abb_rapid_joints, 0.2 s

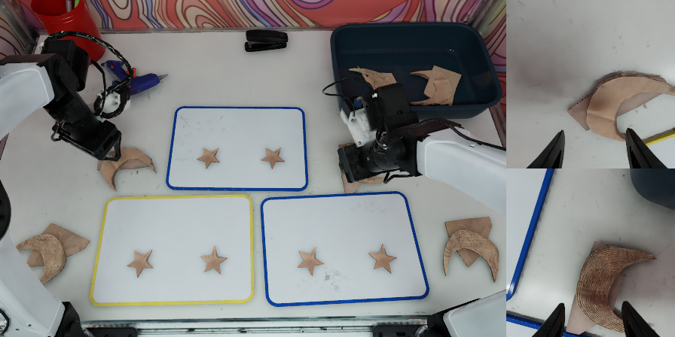R joints 16 94 53 -27 -1 -3, 337 -206 45, 36 11 -93, 32 -95 1, 54. L joints 0 112 81 -57 0 31, 368 307 52, 4 0 -100, -50 -87 -2, 58. Camera -11 -3 718, 45 0 -89, -1 -100 -1
T_ROB_R: MoveAbsJ [15.8,94.0,52.7,-27.1,-0.6,-3.3], vmax, fine, tool0;
T_ROB_R: g_MoveTo 53.9;
T_ROB_L: MoveAbsJ [0.2,111.5,81.3,-56.7,-0.2,31.2], vmax, fine, tool0;
T_ROB_L: g_MoveTo 57.9;

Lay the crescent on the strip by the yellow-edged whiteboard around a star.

T_ROB_R: MoveAbsJ [15.7,94.4,53.9,-28.4,-1.0,-3.7], vmax, fine, tool0;
T_ROB_R: g_MoveTo 54.5;
T_ROB_L: MoveAbsJ [-0.1,112.4,81.2,-58.6,-0.2,31.8], vmax, fine, tool0;
T_ROB_L: g_MoveTo 57.4;
